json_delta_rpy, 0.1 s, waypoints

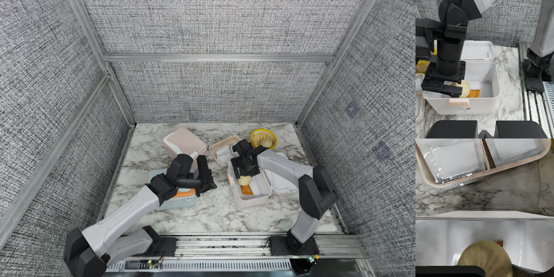R 297 -127 71, 29 5 -96, 22 -98 2, 69. L 180 37 219, 15 -89 -43, -98 -17 2, 0. Camera -121 66 900, 63 -1 -77, -1 -100 0

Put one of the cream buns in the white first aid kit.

{"right": {"position": {"x": 11.6, "y": 0.6, "z": 11.3}, "rotation": {"roll": 2.3, "pitch": -5.7, "yaw": 0.2}, "grip": 0.86}, "left": {"position": {"x": 0.0, "y": -0.4, "z": -0.2}, "rotation": {"roll": -0.1, "pitch": -0.3, "yaw": 0.1}}}
